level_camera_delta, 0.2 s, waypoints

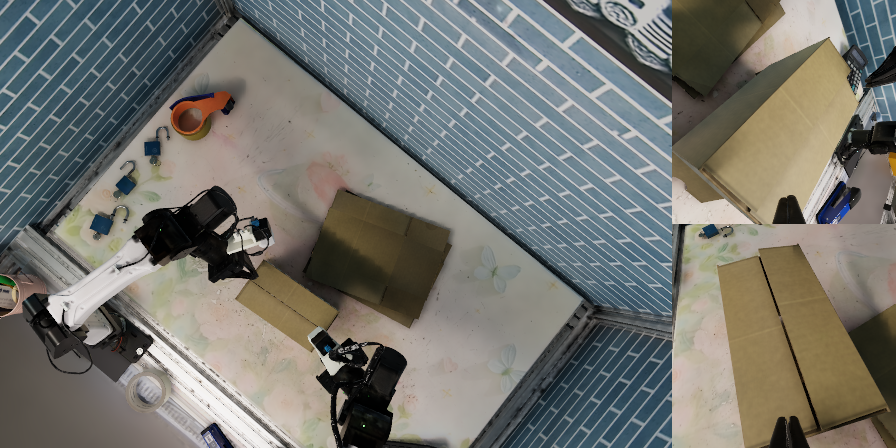R -31 1139 -151, -56 63 53, 76 13 64, 0. L -171 1130 -15, 61 64 -47, 18 -68 -71, 0. Camera 1355, 0 100 8, 100 0 0

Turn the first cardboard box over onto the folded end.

R522502482480522544500 L474500508463471507500
